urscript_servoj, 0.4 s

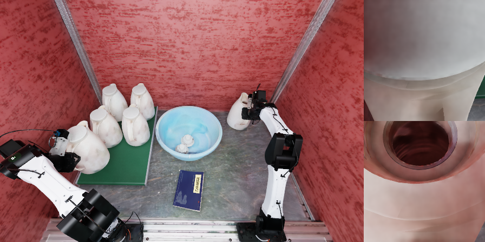R joints -6 130 119 -44 0 0, 578 -356 141, 58 -5 -81, -9 -100 0, 24. L joints 58 75 80 -76 35 55, 219 469 256, 62 -8 -78, -7 -100 5, 24. Camera -125 66 867, 67 -3 -74, -2 -100 3
servoj([-0.1008, 2.2695, 2.0745, -0.7596, -0.0077, -0.0011]) # right
rq_move(186) # right
servoj([1.0182, 1.3065, 1.3928, -1.3312, 0.6063, 0.9556]) # left
rq_move(187) # left

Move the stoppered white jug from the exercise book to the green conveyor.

servoj([-0.1028, 2.2634, 2.1527, -0.7793, -0.0112, 0.0005]) # right
rq_move(255) # right
servoj([1.0038, 1.2800, 1.2703, -1.2150, 0.5988, 0.9308]) # left
rq_move(255) # left
